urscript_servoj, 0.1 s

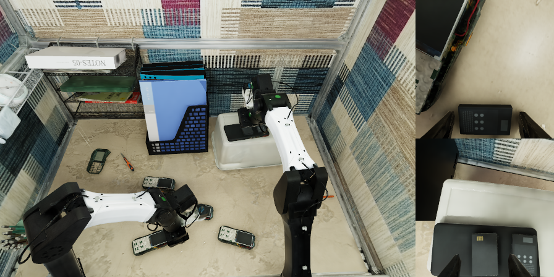R joints 12 129 135 -61 -3 -4, 549 -180 214, 54 16 -83, 29 -96 0, 51. L joints -52 101 56 -34 2 14, 202 40 14, 8 -17 -98, -91 -41 0, 68. Camera -101 -67 879, 64 3 -77, 6 -100 1
servoj([0.2111, 2.2477, 2.3536, -1.0684, -0.0464, -0.0658]) # right
rq_move(108) # right
servoj([-0.9051, 1.7647, 0.9771, -0.5880, 0.0309, 0.2447]) # left
rq_move(60) # left

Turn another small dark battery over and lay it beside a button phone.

rq_move(107) # right
servoj([-0.9026, 1.7426, 1.0015, -0.6275, 0.0348, 0.2460]) # left
rq_move(55) # left
